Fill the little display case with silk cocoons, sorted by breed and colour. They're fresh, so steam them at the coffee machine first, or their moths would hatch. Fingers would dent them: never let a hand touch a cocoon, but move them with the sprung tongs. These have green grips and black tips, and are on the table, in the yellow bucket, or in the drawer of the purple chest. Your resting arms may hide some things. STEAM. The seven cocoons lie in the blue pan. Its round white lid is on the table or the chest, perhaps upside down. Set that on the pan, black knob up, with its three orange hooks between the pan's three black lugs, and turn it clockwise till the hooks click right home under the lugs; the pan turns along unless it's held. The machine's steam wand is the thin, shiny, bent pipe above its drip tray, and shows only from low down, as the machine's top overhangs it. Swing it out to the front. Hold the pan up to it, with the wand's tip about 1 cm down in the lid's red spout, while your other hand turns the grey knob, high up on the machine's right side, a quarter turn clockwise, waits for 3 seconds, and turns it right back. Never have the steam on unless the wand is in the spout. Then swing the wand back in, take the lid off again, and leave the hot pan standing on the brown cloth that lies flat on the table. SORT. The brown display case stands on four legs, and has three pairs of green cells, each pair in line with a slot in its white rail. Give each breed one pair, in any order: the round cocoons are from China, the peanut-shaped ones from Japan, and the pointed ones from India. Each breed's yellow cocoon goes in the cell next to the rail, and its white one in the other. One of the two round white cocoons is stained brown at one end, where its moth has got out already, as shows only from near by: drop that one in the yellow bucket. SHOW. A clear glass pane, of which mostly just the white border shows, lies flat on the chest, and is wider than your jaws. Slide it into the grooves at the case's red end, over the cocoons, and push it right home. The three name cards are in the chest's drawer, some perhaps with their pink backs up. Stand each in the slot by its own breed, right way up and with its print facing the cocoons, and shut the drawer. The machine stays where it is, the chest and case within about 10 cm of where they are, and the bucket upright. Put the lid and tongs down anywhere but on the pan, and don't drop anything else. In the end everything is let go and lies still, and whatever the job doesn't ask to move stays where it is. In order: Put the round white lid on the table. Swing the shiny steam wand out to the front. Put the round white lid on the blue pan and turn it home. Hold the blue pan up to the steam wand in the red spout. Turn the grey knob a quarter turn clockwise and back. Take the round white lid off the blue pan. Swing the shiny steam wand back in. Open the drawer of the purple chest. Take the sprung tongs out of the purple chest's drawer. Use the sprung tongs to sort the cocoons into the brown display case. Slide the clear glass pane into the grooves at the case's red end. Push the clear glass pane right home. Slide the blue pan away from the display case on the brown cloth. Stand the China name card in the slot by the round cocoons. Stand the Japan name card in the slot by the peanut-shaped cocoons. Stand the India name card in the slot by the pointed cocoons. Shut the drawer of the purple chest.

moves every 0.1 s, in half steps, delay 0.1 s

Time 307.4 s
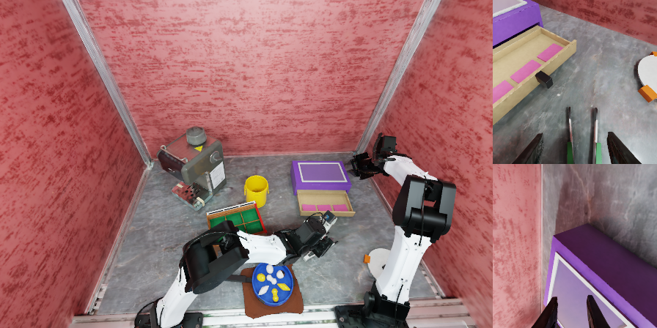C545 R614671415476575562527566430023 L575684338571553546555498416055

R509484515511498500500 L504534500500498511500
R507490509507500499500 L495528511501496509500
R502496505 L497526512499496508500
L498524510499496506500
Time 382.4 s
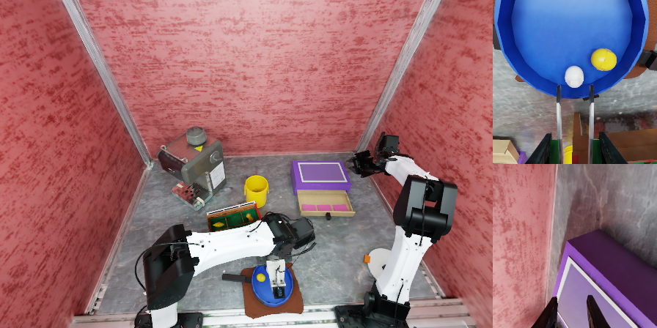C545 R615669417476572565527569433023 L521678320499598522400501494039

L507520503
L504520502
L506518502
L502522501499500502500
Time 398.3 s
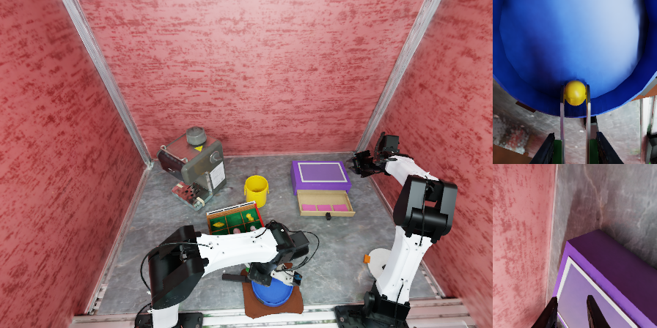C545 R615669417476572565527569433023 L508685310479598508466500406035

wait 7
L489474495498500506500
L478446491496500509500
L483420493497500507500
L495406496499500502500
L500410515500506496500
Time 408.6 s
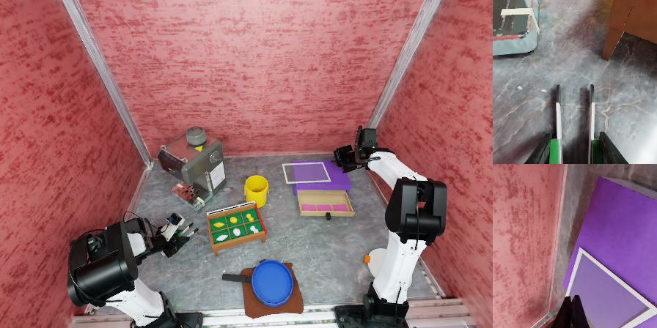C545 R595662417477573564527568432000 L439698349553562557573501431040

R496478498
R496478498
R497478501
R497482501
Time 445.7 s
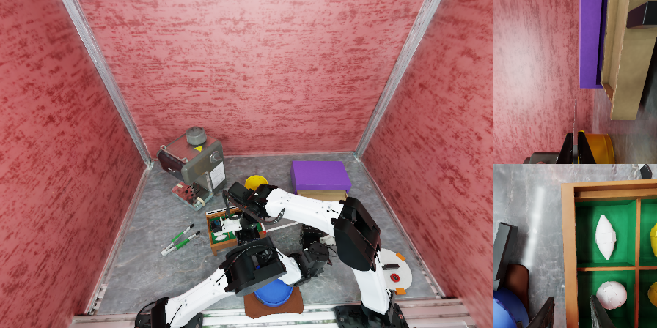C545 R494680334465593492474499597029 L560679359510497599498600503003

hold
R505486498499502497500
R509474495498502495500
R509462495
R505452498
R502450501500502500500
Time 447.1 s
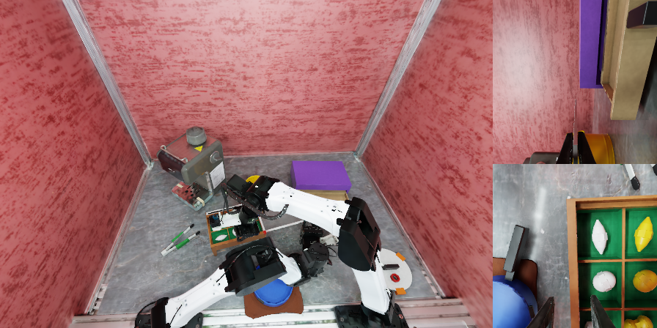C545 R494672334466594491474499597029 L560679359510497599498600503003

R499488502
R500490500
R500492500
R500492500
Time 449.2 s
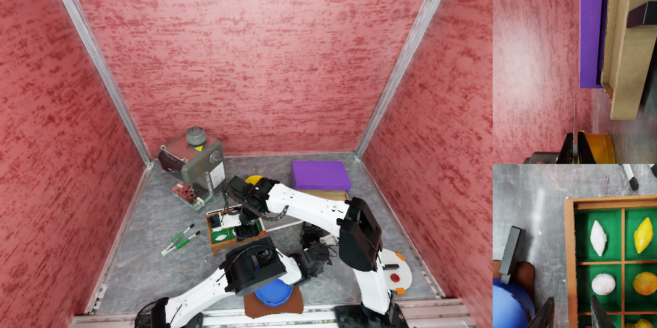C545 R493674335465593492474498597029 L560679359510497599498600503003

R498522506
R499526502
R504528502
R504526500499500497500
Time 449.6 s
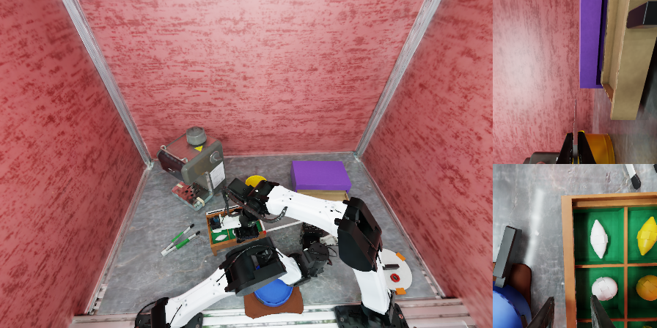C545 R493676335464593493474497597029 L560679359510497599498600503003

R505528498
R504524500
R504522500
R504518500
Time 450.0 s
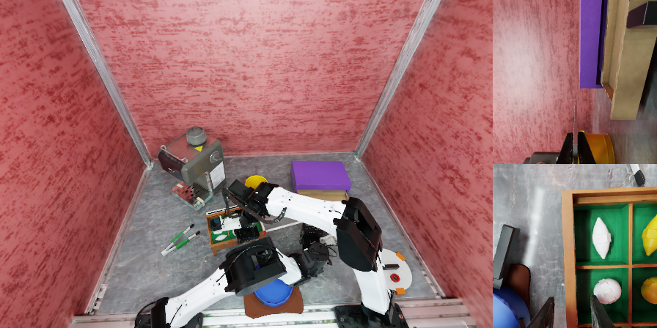C545 R493678335464593492474498597029 L560679359510497599498600503003

R502516501
R502516501
R504516500
R504516500
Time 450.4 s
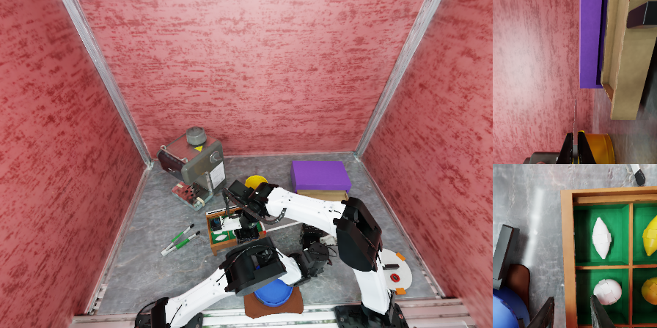C545 R493678335464593493474498597029 L560679359510497599498600503003

R503512499
R499506502
R499504502
R501504503
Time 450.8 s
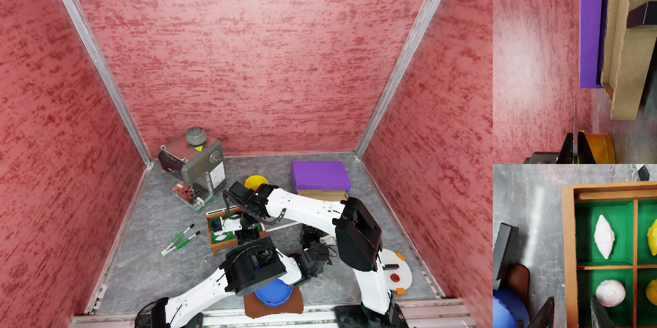C545 R494679334464593492474498597029 L560679359510497599498600503003

R502504501
R502504501
R500504500
R500504500
R500504500
R500504500
R500504500
R500504500
R505492498497500497500
R509482493496500494500
R509468495496500494500
R506458496
R500454500500500500500
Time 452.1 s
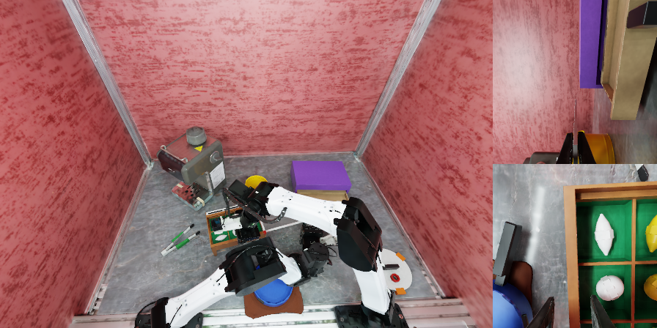C545 R494676334465593492474499597029 L560679359510497599498600503003

R499458502
R500470500
R501478498
R506494496
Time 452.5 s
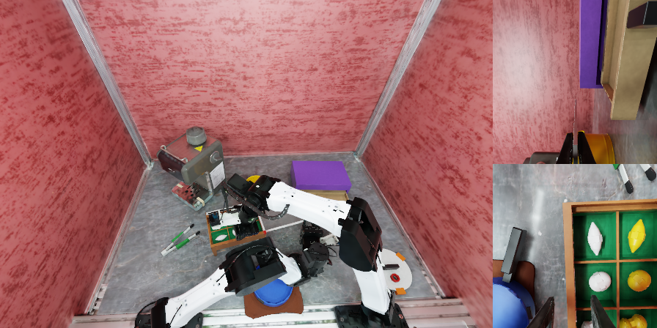C545 R493670335464593493474497597029 L560679359510497599498600503003

R506498496
R503498497
R503496499
hold
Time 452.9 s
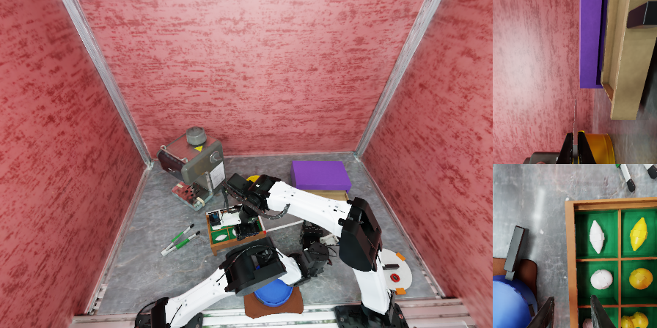C545 R494670335465593492474499597029 L560679359510497599498600503003

hold
hold
hold
hold
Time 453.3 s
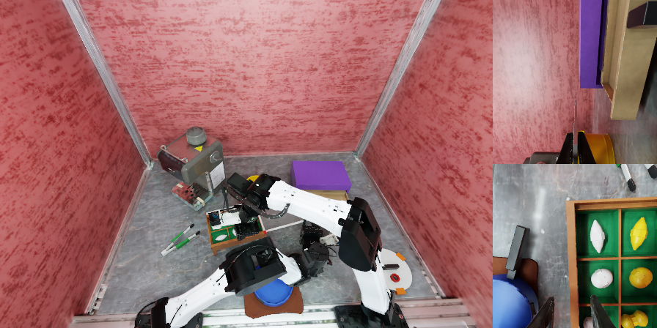C545 R494670335466594492475499597029 L560679359510497599498600503003

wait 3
R497512503503500503500
R493524506504500506500
R494534504
R497534503
R494518504
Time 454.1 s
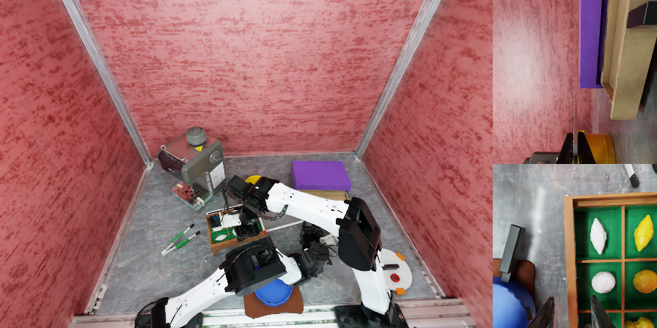C545 R494674335465594492475499597029 L560679359510497599498600503003

R494516504503500503500
R497518503
R500522500
R503526497
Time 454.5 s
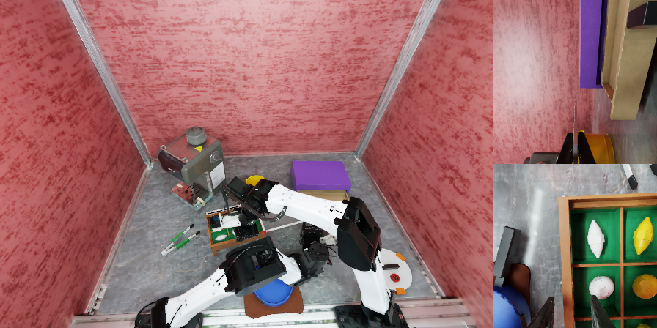C545 R493676335464593493475497597029 L560679359510497599498600503003

R506528496498500499500
R506528496
R504524495499500497500
R502518496
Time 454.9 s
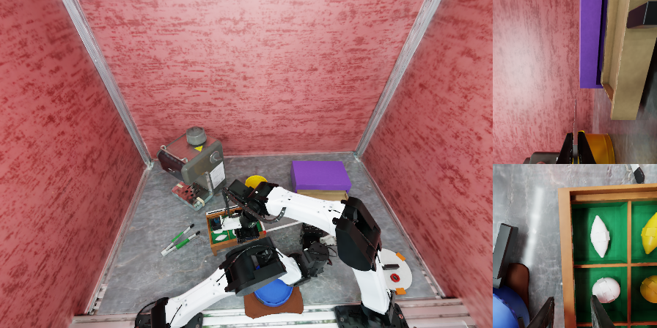C545 R494678335465593493475498597029 L560679359510497599498600503003

R502514496
R502512496
R502512496
R502512496
R502512496
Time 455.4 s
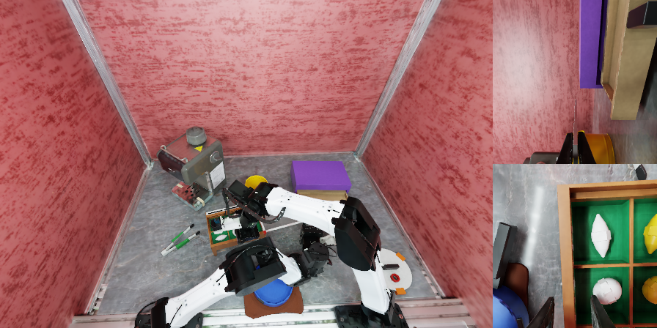C545 R494679335465593493475498597029 L560679359510497599498600503003

R502510496
R501506498
hold
hold
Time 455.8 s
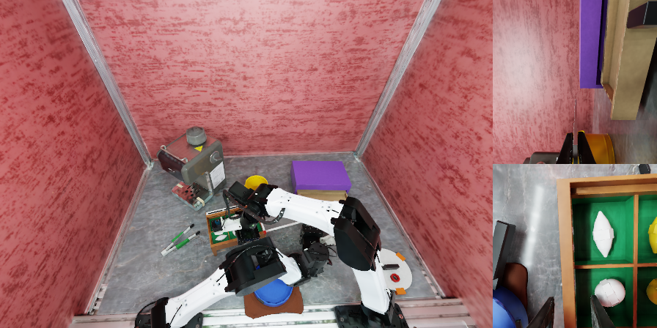C545 R494680335465594493475498597029 L560679359510497599498600503003

hold
R504488495498500499500
R509478493495500496500
R509464493
R507450494
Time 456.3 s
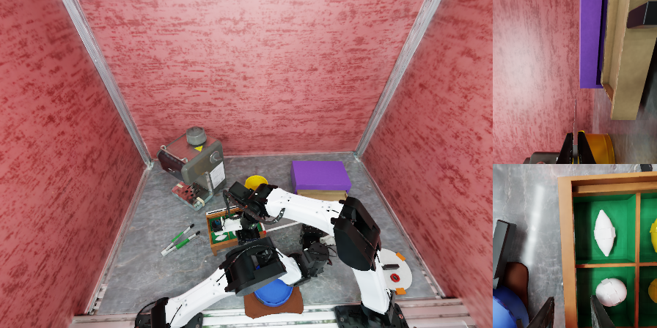C545 R495680335466594492475499597029 L560679359510497599498600503003

R497444501501500503500
R494444504
R497456501
R499466497
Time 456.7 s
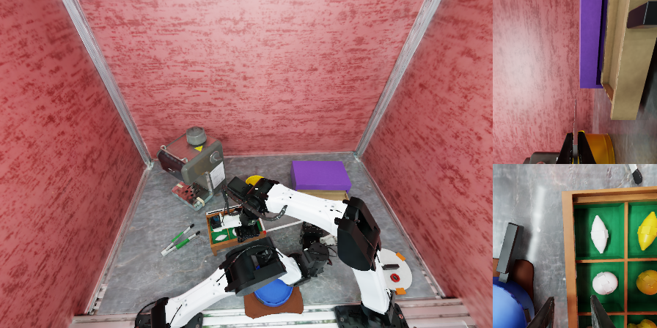C545 R493673335465593493475498597029 L560679359510497599498600503003

R504484495
R504488495
R503486497
R501486498
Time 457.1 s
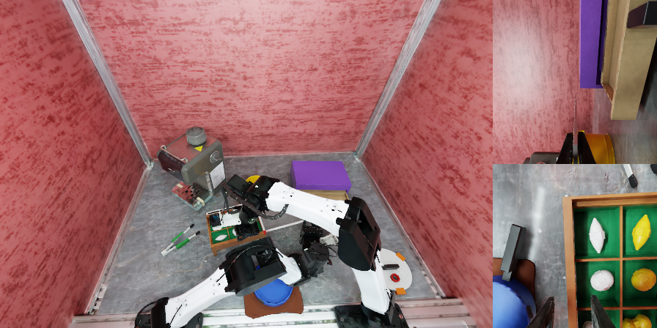C545 R494672335466594492475499597029 L560679359510497599498600503003

R500486500
R498488499
R500492500
hold
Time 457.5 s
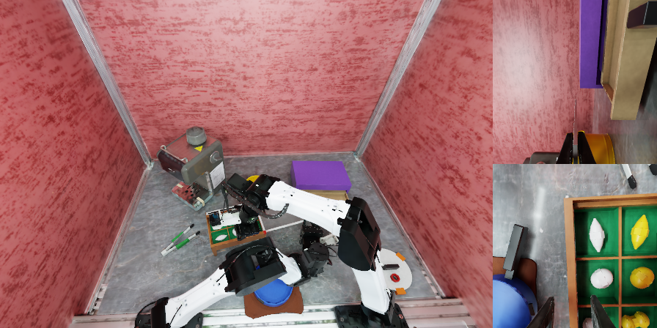C545 R494671335466594492475499597029 L560679359510497599498600503003

hold
R498496499
hold
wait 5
R499498502501500503470
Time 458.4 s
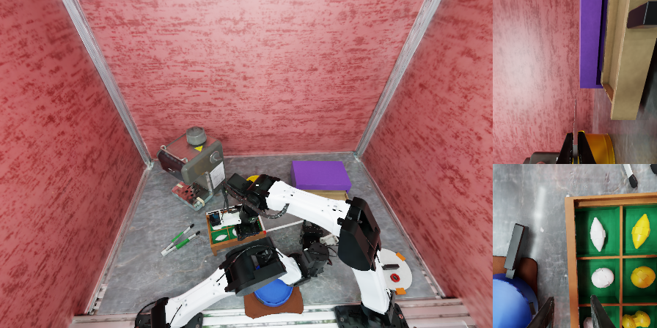C545 R494671335466594492475500597029 L560679359510497599498600503003

R499498502501500503470
R498498499501500503489
hold
hold
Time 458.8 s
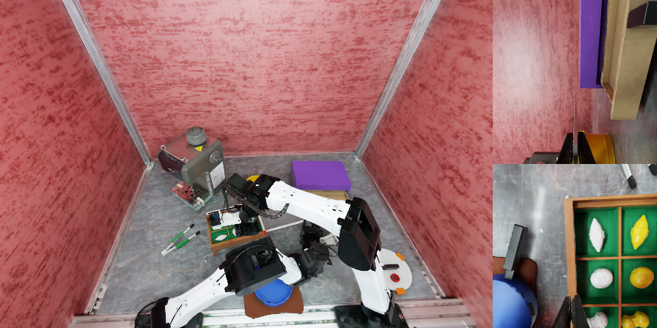C545 R494671335466594492475499597000 L560679359510497599498600503003

hold
hold
hold
R497508501501498503500
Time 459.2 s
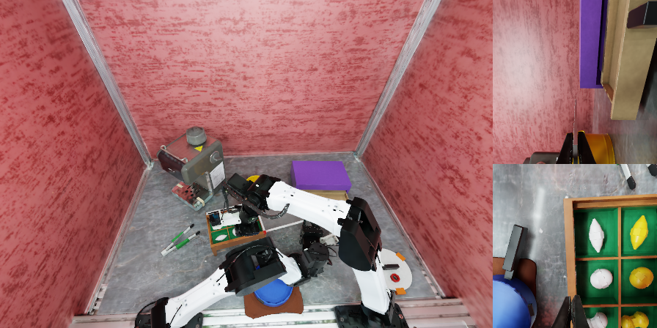C545 R494671335465594492475499597000 L560679359510497599498600503003

R491520505502498505500
R492528503
R492528503
R492524503
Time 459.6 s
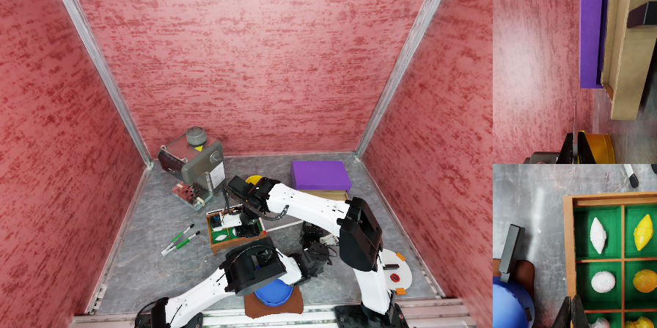C545 R494675335465593493475498597000 L560679359510497599498600503003

R492520503
R495516502
R497516501
R498518499500500500500
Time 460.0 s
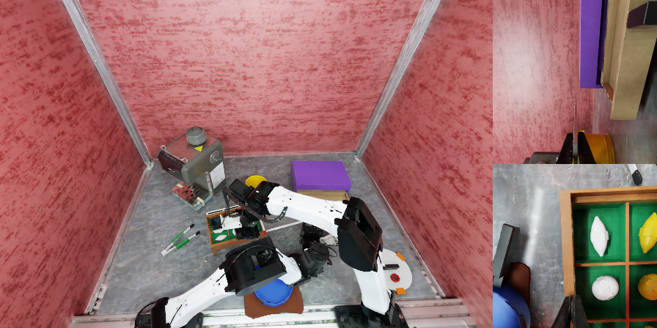C545 R494677335464593493475497597000 L560679359510497599498600503003

R501522498
R501524498497500497500
R503524499
R503522499
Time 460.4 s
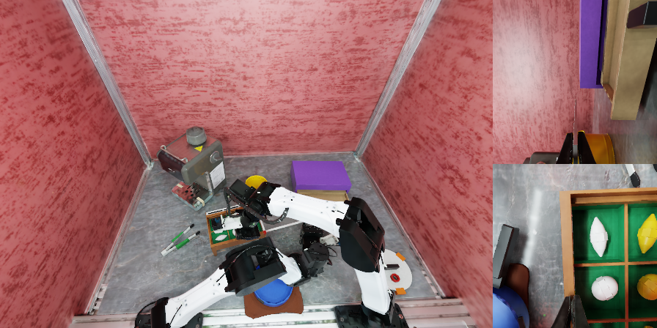C545 R494677335463593494475496597000 L560679359510497599498600503003

R501524498
R501524498
R501522498
R503522499
R503522499
R503522499
R501522498
R501520498
R503520499
R504520502
R504520502
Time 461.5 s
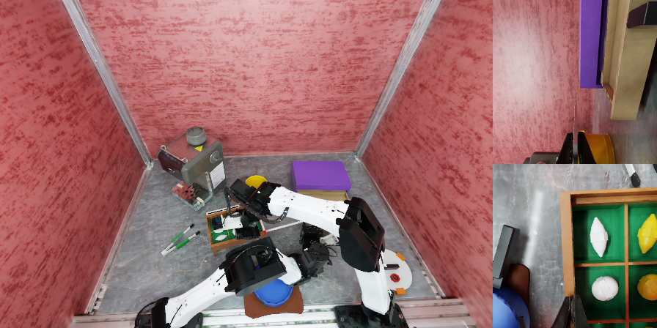C545 R494677335462592493475497597000 L560679359510497599498600503003

R504520502
R504520502
R504520502
R504520502 L494500498
R504520502 L488498497501500498498
R504520502 L483500495
R504520502 L477502492
R504520502 L470500494
R504520502 L463498495
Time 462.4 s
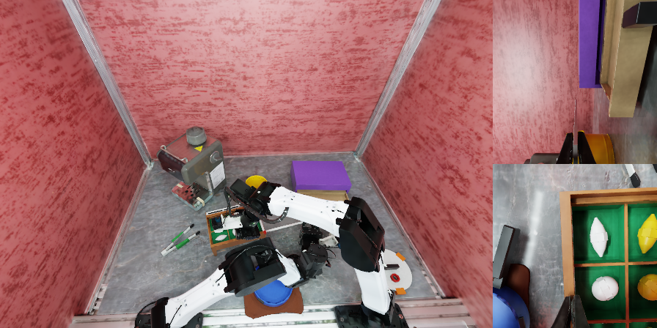C545 R494677335462592493475497597000 L559679358513497599497600503003

R504520502 L456496496500496496498
R504520502501500494500 L453494497501494494498
R504520502501500494500 L451494498501494494498
R504520502501500494500 L450494500501494494498
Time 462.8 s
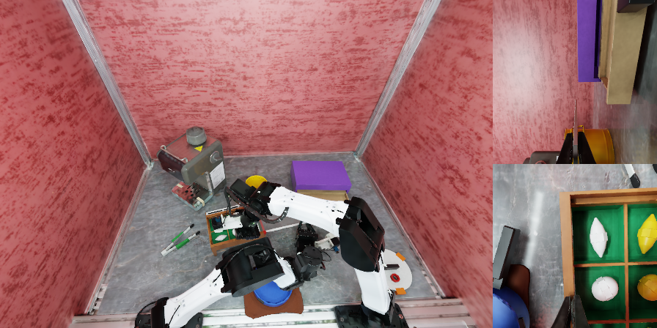C545 R493677335462592493475497597000 L555679356514498599497600503003

R504520502501500494500 L448494499501494494498
R506520502501500494500 L447494501502492494498
R506520502501500494500 L447494501502492494498
R509520499499500491500 L443494502502490494498
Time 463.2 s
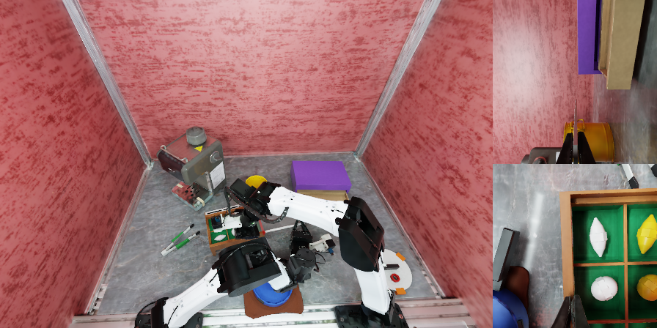C545 R492677335460591493475497597000 L551679355515497599497600503003

R513520499500500489500 L438494502501490494498
R517518496499502487500 L436496503501488494498
R519518497501502487500 L443496506501486494498
R523518497499502487500 L442496508501484494498
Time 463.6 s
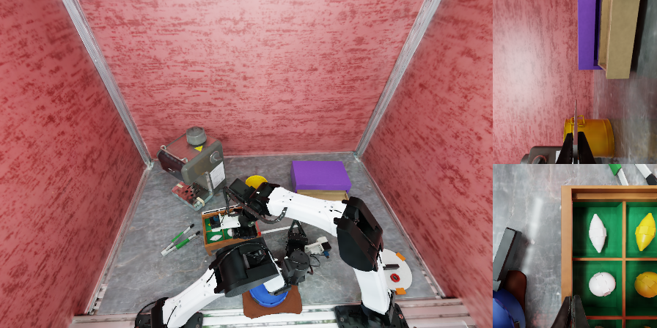C545 R490677336457590493474496596000 L547679353518497598497600503003

R526518496500502485500 L439496511501482494498
R528518497498502484500 L435496509501482494498
R529518497498502484500 L439496511501482494498
R530518496498502484500 L438498513500480496498
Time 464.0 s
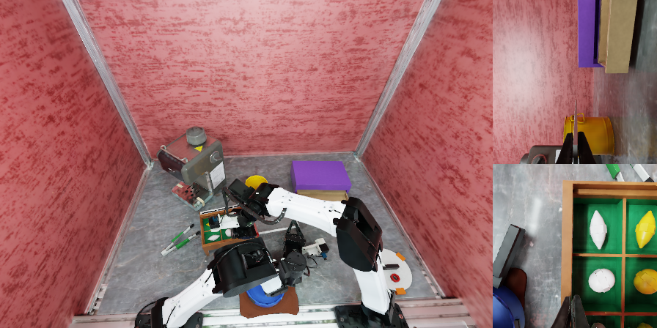C545 R489677336457590493474495596000 L545679352519498598498600503003

R531518494496502483500 L435498514500480496498
R529518493496502485500 L431500514499478497498
R529518493496502485500 L431500514501478498498
R530516491496502485500 L436500516501476498498
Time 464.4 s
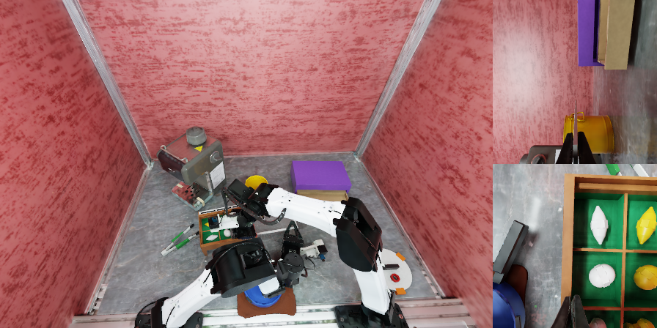C545 R489677336457590494474494596000 L544679351521498598498600503003

R530516491496502485500 L437500519501476498498
R529516493496502485500 L439500520501476498498
R529518493496502485500 L439500520501476498498
R530516491496502485500 L439500520501476498498
R530516491496502485500 L439500520501476498498
R529516493496502485500 L439500520501476498498
R530518491496502485500 L439500520501476498498
R530516491496502485500 L439500520501476498498
R529516493496502485500 L439500520501476498498
R529516493496502485500 L439500520501476498498
R529516493496502485500 L439500520501476498498
R530518491496502485500 L439500520499476497498
R530516491496502485500 L500500500500500500498
R529518493496502485500
R530518491496502485500
R530516491496502485500
R529516493496502485500 L497500503500498500522
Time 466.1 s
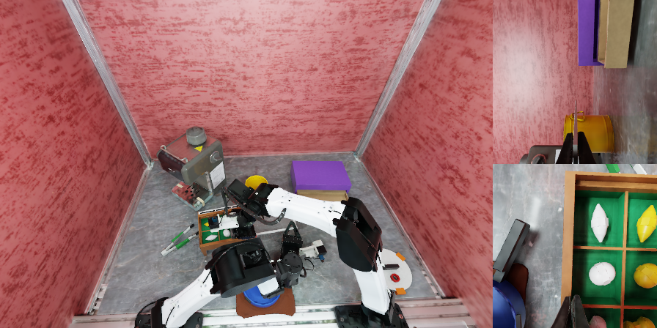C545 R489677336457590494474494596000 L544679351521498598498600503003

R529516493496502485500 L497500503500498500522
R529516493496502485500 L497500503501498498516
R529516493496502485500
R529516493496502485500 L511504505498500499500
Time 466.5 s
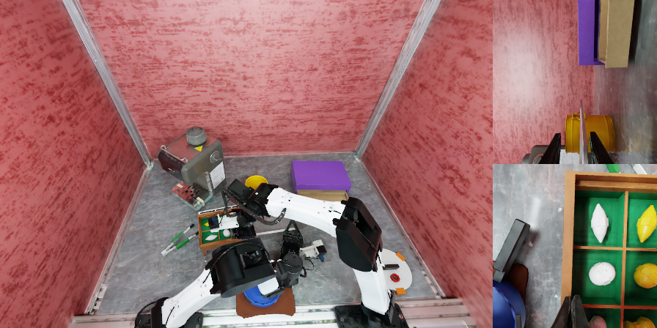C545 R489677336457590494474494596000 L544679351521497598497600504024

R530518491496502485500 L527510507497500503500
R530516491496502485500 L539512510
R529516493496502485500 L548520510495500507500
R529518493496502485500 L545522506496502509500
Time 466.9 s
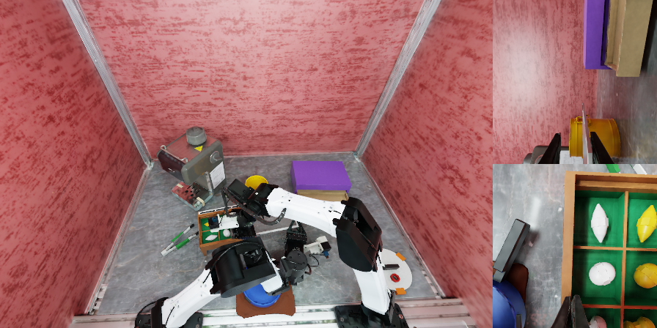C545 R489677336457590494474494596000 L548674353519495598500600505024

R529516493496502485500 L544526504494502513500
R529516493496502485500 L533512499494504515500
R529516493496502485500 L527492498494504515500
R529516493496502485500 L519474497496504509500
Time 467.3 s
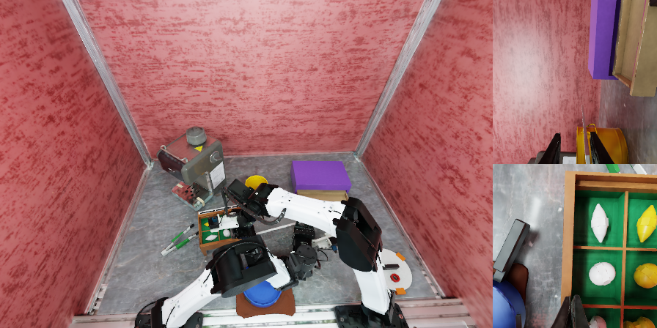C545 R489677336457590494474494596000 L553672355518497598497600504024

R529516493496502485500 L519444497498504499500
R529516493496502485500 L517446496501504494500
R529516493496502485500 L515464496501504494500
R529516493496502485500 L511492494
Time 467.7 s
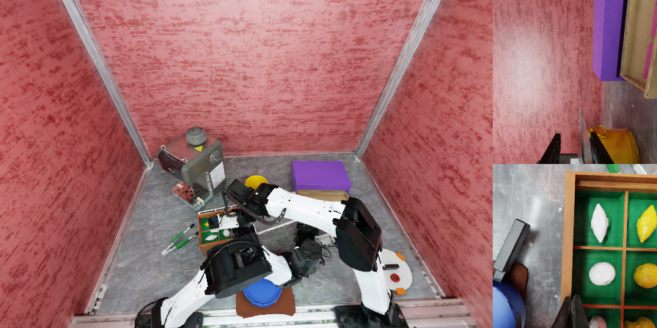C545 R489677336457590494474494596000 L554664355518496598499600504024

R529516493496502485500 L509508493
R529516493496502485500 L509508493
R529518493496502485500 L509506493
R529516493496502485500 L507506494
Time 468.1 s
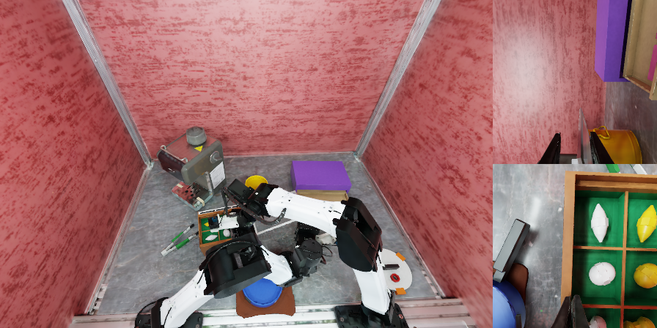C545 R489677336457590494474494596000 L555665355518497598497600503024

R530516491496502485500 L507504494
R529516493496502485500 L506502496
R530518491496502485500 L505502498
R530518491496502485500 L504500500
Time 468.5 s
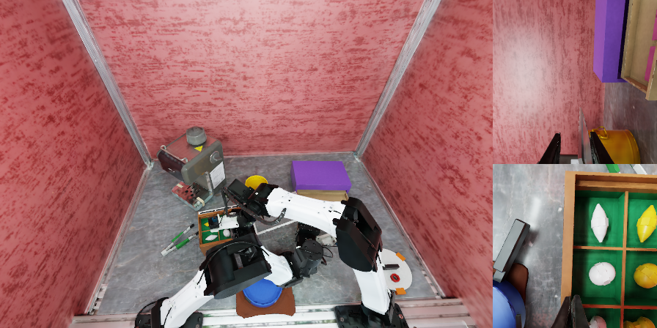C545 R489677336457590494474494596000 L555665355519498598498600503024

R529516493496502485500 L503500499
R529516493496502485500
R530516491496502485500
R529518493496502485500
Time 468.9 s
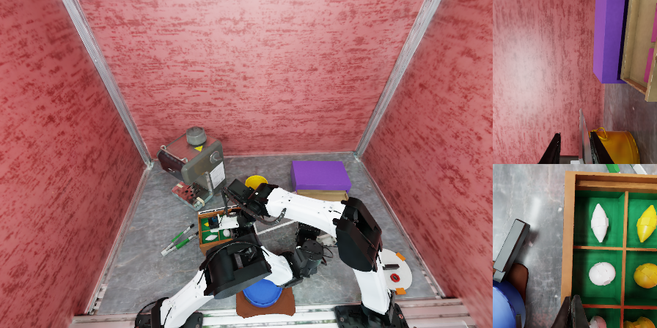C545 R489677336457590494474494596000 L555665354520498598498600503024

R529516493496502485500 L494504499
R530518491496502485500 L488506497502500496500
R529516493496502485500 L486518498
R529516493496502485500 L484532497
R529516493496502485500 L483542499
R529518493496502485500 L483552499
